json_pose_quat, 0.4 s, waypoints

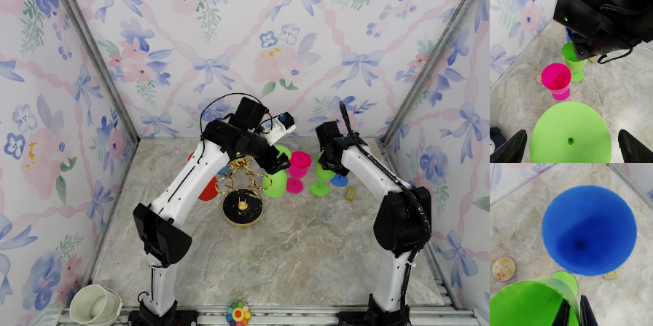R 474 -263 155, 42 -38 -83, -65 -76 2, 12. L 394 -28 315, 33 -64 -69, -88 -47 1, 92. Camera -110 62 902, 62 1 -78, 1 -100 -1
{"right": {"position": [0.474, -0.263, 0.155], "rotation": [0.110, 0.898, -0.327, 0.274], "gripper": 0.012}, "left": {"position": [0.394, -0.028, 0.315], "rotation": [0.206, 0.787, -0.474, 0.336], "gripper": 0.092}}

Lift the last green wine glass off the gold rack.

{"right": {"position": [0.475, -0.260, 0.158], "rotation": [0.102, 0.894, -0.330, 0.287], "gripper": 0.000}, "left": {"position": [0.397, -0.030, 0.308], "rotation": [0.202, 0.792, -0.470, 0.335], "gripper": 0.065}}
